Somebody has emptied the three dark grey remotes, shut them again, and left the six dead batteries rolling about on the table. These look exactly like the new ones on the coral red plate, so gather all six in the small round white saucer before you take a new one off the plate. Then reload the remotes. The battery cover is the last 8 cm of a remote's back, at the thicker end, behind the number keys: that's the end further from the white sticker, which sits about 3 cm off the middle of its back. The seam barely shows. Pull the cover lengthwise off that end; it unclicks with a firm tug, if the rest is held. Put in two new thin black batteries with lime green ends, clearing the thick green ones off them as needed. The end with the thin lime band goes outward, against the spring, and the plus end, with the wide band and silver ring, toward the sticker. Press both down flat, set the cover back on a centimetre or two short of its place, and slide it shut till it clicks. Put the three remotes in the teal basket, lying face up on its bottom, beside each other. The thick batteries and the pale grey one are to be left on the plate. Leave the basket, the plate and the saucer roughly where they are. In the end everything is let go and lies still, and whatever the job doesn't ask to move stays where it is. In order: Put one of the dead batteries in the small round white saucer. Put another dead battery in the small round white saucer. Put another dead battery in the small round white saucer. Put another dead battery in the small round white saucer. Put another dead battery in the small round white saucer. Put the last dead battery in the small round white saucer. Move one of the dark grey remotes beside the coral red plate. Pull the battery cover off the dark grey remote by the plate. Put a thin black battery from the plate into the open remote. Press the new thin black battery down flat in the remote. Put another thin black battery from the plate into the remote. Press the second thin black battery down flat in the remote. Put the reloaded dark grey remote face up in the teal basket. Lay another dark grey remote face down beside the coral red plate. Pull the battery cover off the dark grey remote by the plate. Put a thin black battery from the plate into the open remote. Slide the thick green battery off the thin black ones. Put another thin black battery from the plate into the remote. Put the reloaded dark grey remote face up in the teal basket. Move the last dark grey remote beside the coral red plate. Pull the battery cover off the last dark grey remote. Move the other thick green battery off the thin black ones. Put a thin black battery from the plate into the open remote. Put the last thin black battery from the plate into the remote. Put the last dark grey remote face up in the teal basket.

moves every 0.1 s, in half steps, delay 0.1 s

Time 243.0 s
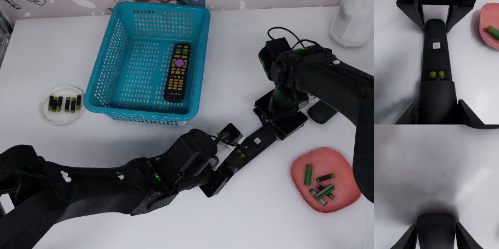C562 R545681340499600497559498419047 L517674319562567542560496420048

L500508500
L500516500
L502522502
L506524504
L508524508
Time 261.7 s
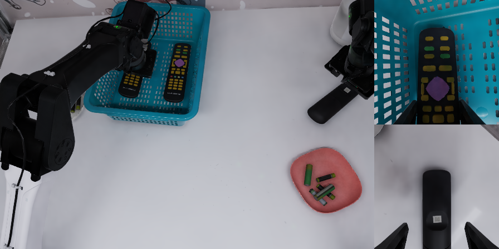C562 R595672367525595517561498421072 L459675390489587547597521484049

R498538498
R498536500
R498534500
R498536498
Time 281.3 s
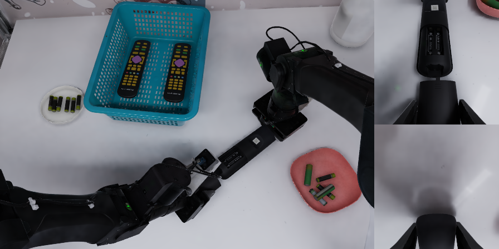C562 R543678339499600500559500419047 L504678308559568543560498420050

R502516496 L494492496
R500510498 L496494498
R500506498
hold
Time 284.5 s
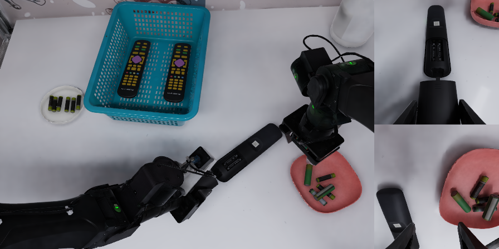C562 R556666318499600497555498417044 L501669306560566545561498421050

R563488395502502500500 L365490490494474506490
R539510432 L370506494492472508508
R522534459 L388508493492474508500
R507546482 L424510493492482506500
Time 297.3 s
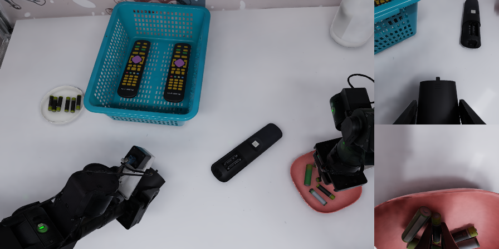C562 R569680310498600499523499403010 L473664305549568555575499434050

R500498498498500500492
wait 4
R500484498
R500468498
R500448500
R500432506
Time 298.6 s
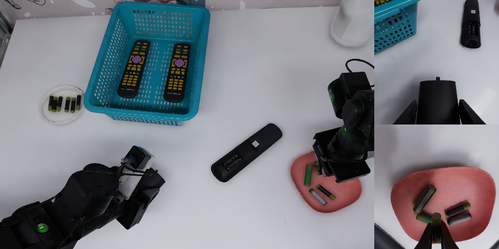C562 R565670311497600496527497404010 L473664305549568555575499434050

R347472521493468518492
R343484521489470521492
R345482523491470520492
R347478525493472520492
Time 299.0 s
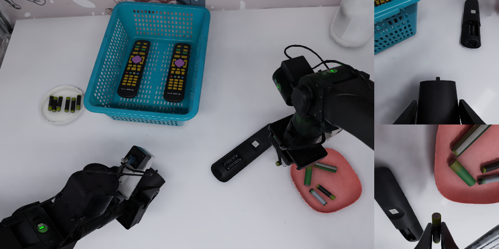C562 R541666316491599491546496411010 L473664305549568555575499434050

R363482522493474520492
R379488515493476518492
R422508505495484512492
R456524498496492508492
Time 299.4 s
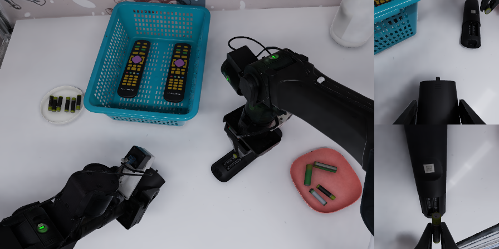C562 R520666320485598486558498419010 L473664305549568555575499434050

R482528497498496506492
R488530503502498506492
R488522505502498506492
R488512507504498506492
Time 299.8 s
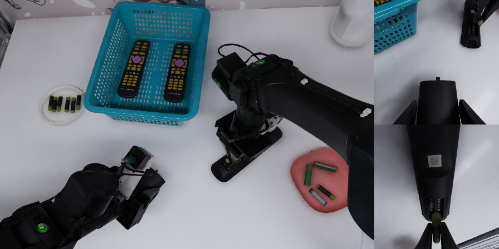C562 R518670319485598484560496420010 L473664305549568555575499434050

R488502507504498506492
R490500504504498506492
R490500502
R490498502
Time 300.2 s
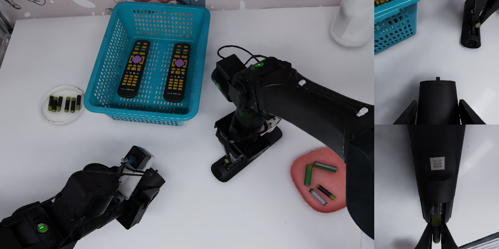C562 R518671319485598484560497420010 L473664305549568555575499434050

R492496502
R494496502
R496496500
R498496500
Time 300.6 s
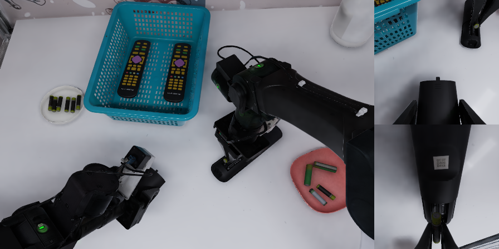C562 R517672320483597485560498420010 L473664305549568555575499434050

R498494500
R498494500
R498494500
R498496500
R500496500
R500496500
R500496500
R500496500
R496506500
R494512498
R494516498500502500492
R496520500
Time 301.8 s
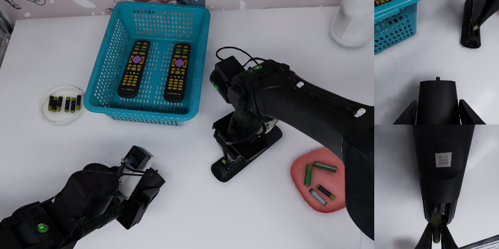C562 R516672319483597485561498421010 L473664305549568555575499434050

R498522504
R500520504
R504518504
R506518506
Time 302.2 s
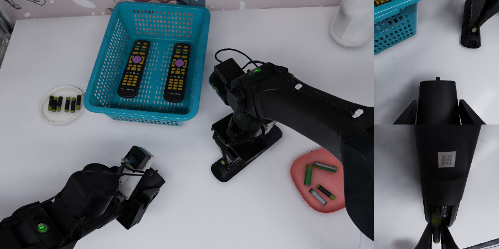C562 R516673320482597486561500421010 L473664305549568555575499434050

R510516506
R514516509
R514516507
R510516506
R510516506
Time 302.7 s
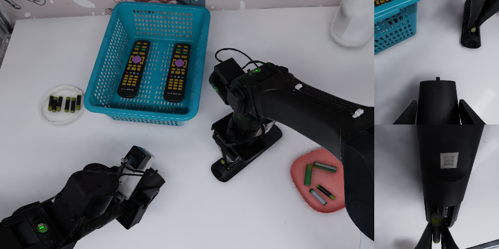C562 R516673320482597486561500421010 L473664305549568555575499434050

R510516504
R510516504
R510516504
R508516504
R506514502
R502510500
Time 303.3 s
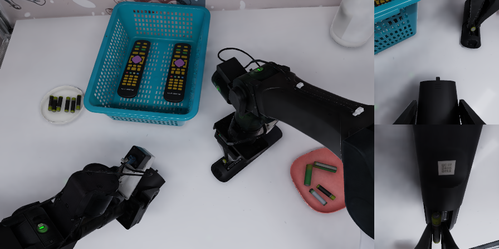C562 R517674320482597486560499420010 L473664305549568555575499434050

R500504500
hold
hold
R500500500500500500514
R500500500500500500507
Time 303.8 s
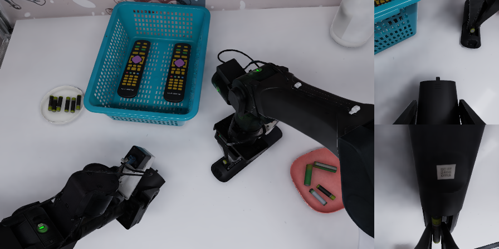C562 R517675320483597485560498420010 L473664305549568555575499434050

R498492500504500494505
R498486498508500490500
R494484496513502481500
R492480496521502473500
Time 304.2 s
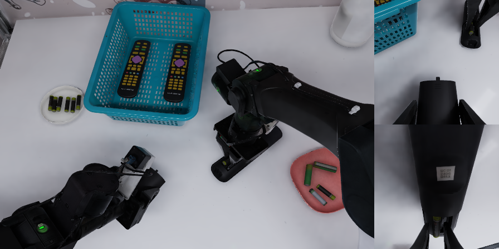C562 R517675321484598486560498420017 L473664305549568555575499434050

R492478496521502473500
R496476500521504477500
R504474506517506485500
R506474508514506489500
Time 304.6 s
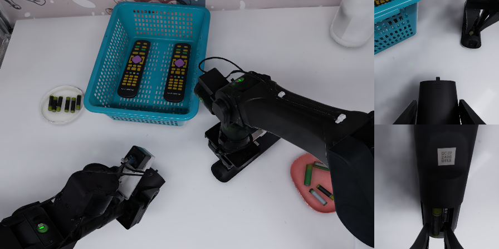C562 R515676319496600492561496421017 L473664305549568555575499434050

R504474508512506493500
R500472506510504496500
R498472504508504498500
R498472502508502500500
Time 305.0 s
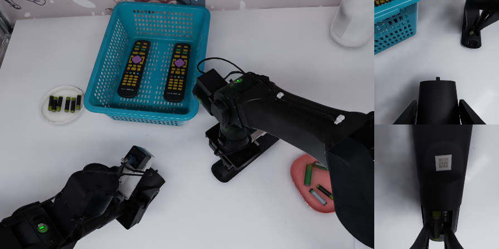C562 R516676319499600494560496420017 L473664305549568555575499434050

R496474502506502500500
R498480502
R498490502
hold
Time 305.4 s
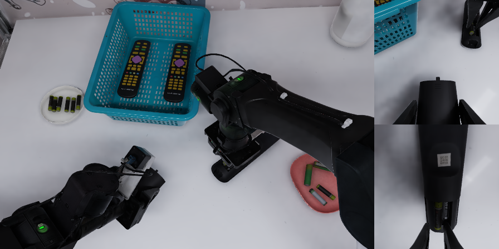C562 R516673320499600497559498419017 L473664305549568555575499434050

hold
hold
hold
hold
R500506500500498500491
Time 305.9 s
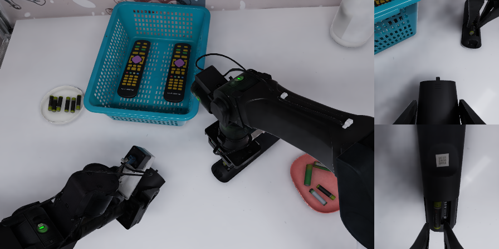C562 R516673320499600497559498419017 L473664305549568555575499434050

R500510498500496500491
R500514498
R500518498
R502524496
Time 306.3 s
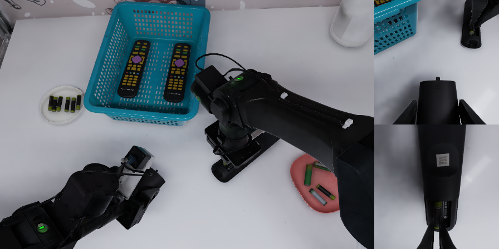C562 R516673320499600497559498419006 L473664305549568555575499434050

R504528494
R506538490
R507544488
R509548488
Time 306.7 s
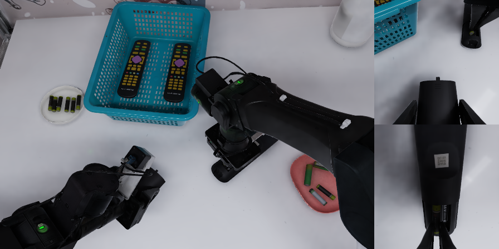C562 R516675319499600498559499419006 L473664305549568555575499434050

R511554483
R515564479
R517572475494498496500
R515564477492498494500
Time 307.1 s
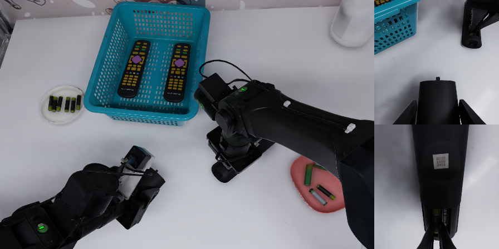C562 R516676319496600501559503419006 L473664305549568555575499434050

R515564477490498494500
R517562477488498493500
R517564475488498491500
R513544481488498491500
R508526490488498491500
R504514496488498491500
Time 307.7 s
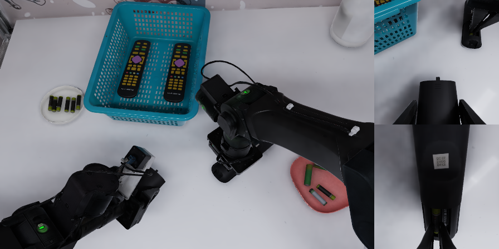C562 R516676319496600502559505419006 L473664305549568555575499434050

R500502500490498492500
R500504500492496494500
R504508496494496496500
R506516492492498494500
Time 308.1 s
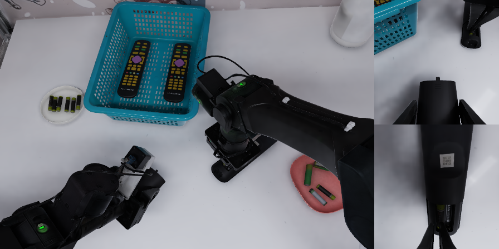C562 R515674320497600501559502419006 L473664305549568555575499434050

R508520490492498494500
R506520492494498496500
R504520494494498496500
R504518496496498496500
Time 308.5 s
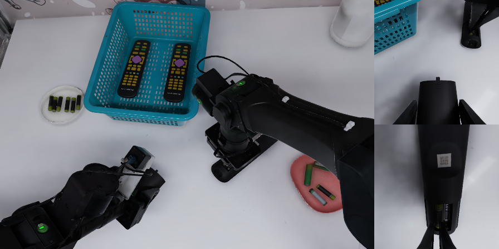C562 R516674320498600499559501419006 L473664305549568555575499434050

R502514496
R502506498
R502504498
hold
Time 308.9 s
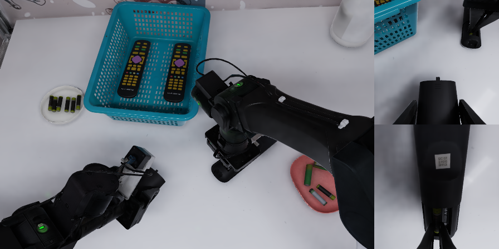C562 R516676319499600498559499420006 L473664305549568555575499434050

R502504498
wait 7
R500482500
R500460500
R528450491498472500500
R557440483500446502500
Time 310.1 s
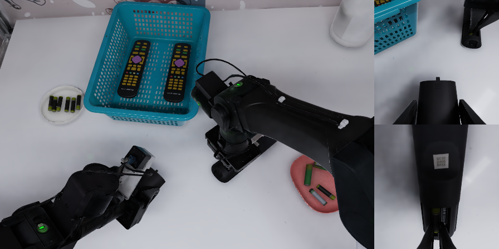C562 R517675319500600496561497421006 L473664305549568555575499434050

R591440474502414504500
R617442469504394506500
R625448470504380506529
R621458471504370506529
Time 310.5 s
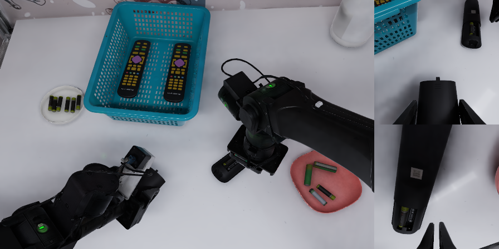C562 R531671313502600494586496449012 L473664305549568555575499434050

R619464471504364506516
R619466469504360506500
R615464469504360506500
R611466469504360506500
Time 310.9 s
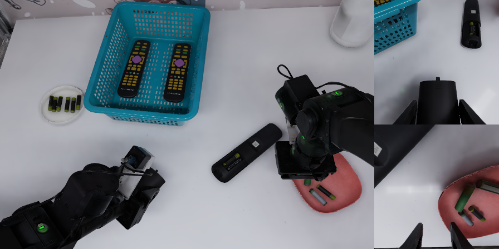C562 R552668306503600494600498507034 L473664305549568555575499434050

R591472474504376506500
R575480477504390506500
R542500488504422506500
R520518495506450506500
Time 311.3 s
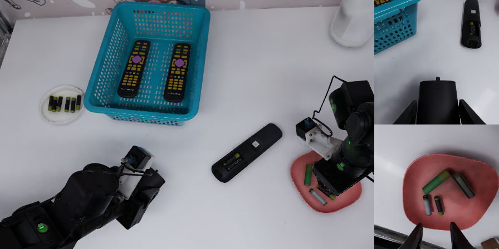C562 R569667301504600495582500557034 L473664305549568555575499434050

R502524506508474506500
R499520516510488506500
R495506524512494505500
R495498522510498506500
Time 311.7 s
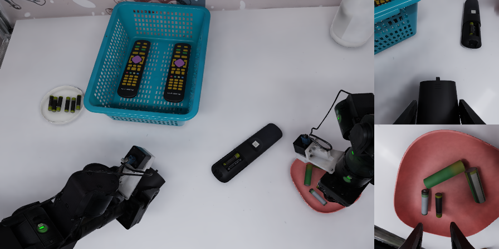C562 R571672299505600494572501570034 L473664305549568555575499434050

R497492518508500506500
R497490514508500506500
R497490512506502506500
R497490512506502506500
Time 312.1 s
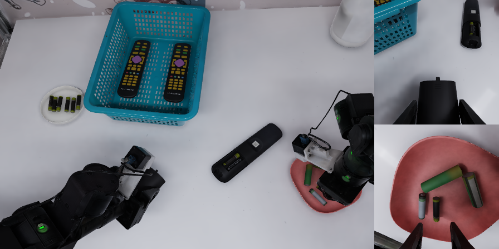C562 R571673300505600496571500571034 L473664305549568555575499434050

R496490510506502506500
R494490510506502506500
R494490510504502504500
R496490508
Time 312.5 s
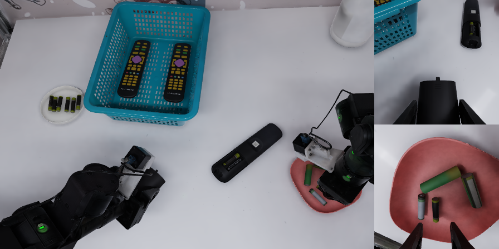C562 R571673300503600497571500570034 L473664305549568555575499434050

R498490508
R498492506
R500494504
hold
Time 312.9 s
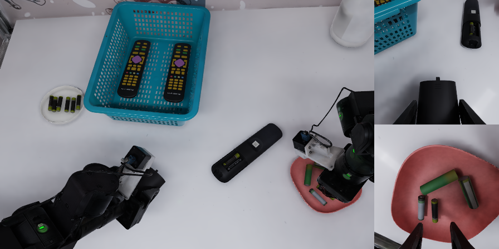C562 R571672301502600498571500570034 L473664305549568555575499434050

hold
hold
R502500496
hold
hold
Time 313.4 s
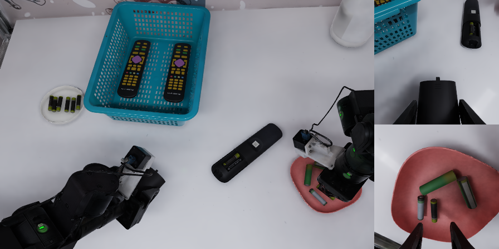C562 R571672301502600499571499570034 L473664305549568555575499434050

hold
hold
hold
hold
R500514500500498500485
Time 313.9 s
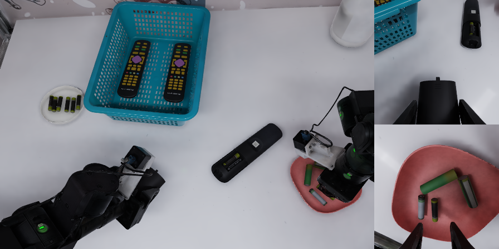C562 R571672301502600498571500570034 L473664305549568555575499434050

R500524500500498500485
R500532502500498500491
R500532498
R500534496
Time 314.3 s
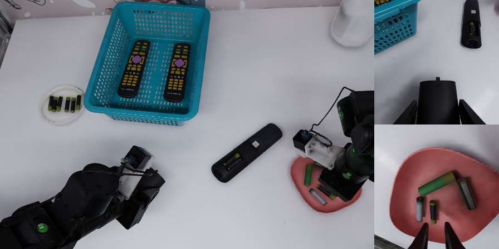C562 R571673302502600499571499570020 L473664305549568555575499434050

R500534494
R500538494
R500538494
R500538494
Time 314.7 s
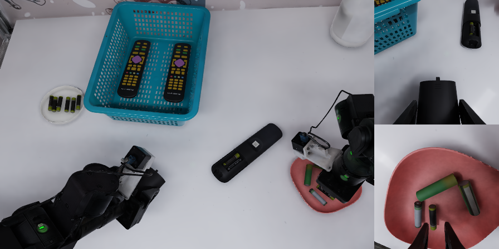C562 R571675302502600500571499570019 L473664305549568555575499434050

R500534494
R500528494
R500522494
R500520494
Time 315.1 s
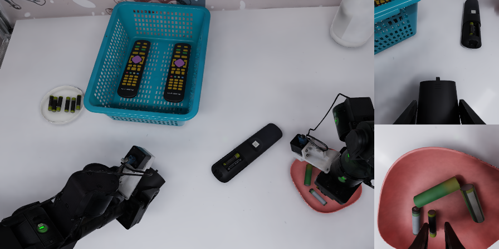C562 R571678302502600500571499570019 L473664305549568555575499434050

R500520492
R500520490
R500516490
R501516488
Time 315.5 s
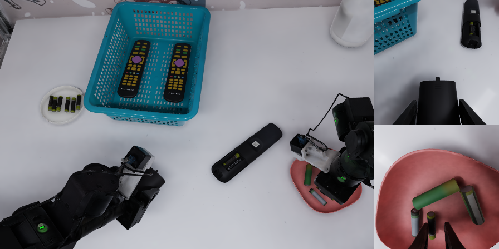C562 R571679302502600500571499570019 L473664305549568555575499434050

R502508494
hold
hold
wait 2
R500498502502500500481
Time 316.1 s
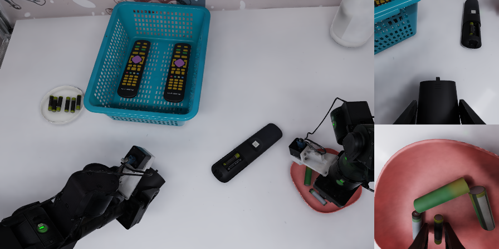C562 R571680301502600498571500570019 L473664305549568555575499434050

R500498502502500500481
R498498498500500502492
R498498498500500500492
R498498498500500500492
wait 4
R500482498
R500464498
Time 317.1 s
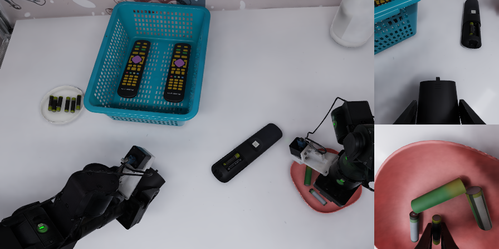C562 R571680301502600499571499570010 L473664305549568555575499434050

R500442500
R498424506
R469422519502476508492
R439428523501452514492
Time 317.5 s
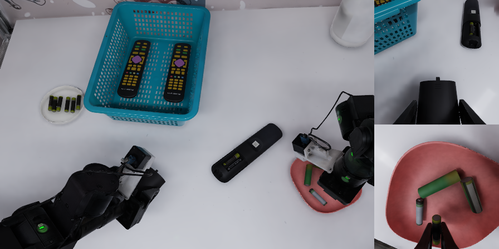C562 R571673301502600499571499571010 L473664305549568555575499434050

R395450529499418524492
R367468532497394532492
R353484537496382536492
R350488539498376538492
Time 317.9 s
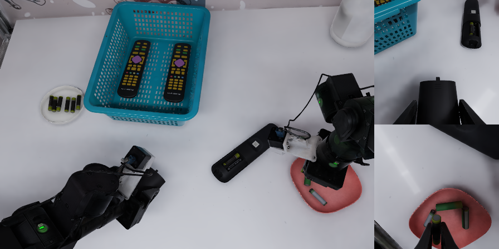C562 R556666307492600499538504592010 L473664305549568555575499434050

R348484541500374540492
R348482541502372542492
R367486530500382540492
R389492519500390536492
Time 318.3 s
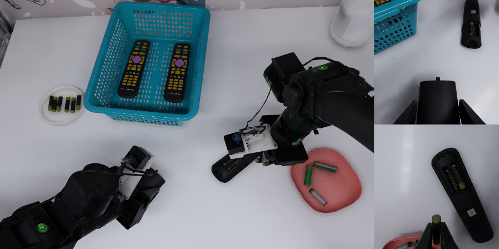C562 R534665316478597490476505597010 L473664305549568555575499434050

R426512503497426524492
R452530494495454516492
R473538489494478508492
R482540495496488506492
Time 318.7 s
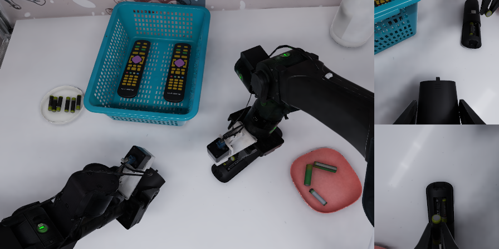C562 R523667319473594481443500582010 L473664305549568555575499434050

R486530497496492504492
R486520497496494504492
R486512499498496504492
R488510497
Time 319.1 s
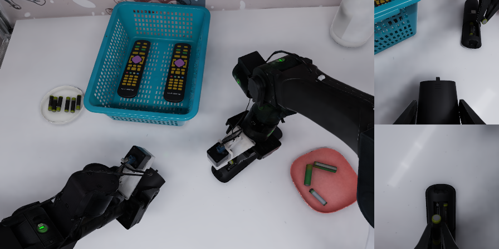C562 R522671319473594480441500581010 L473664305549568555575499434050

R488508495
R490506494
R490506496
R494506498
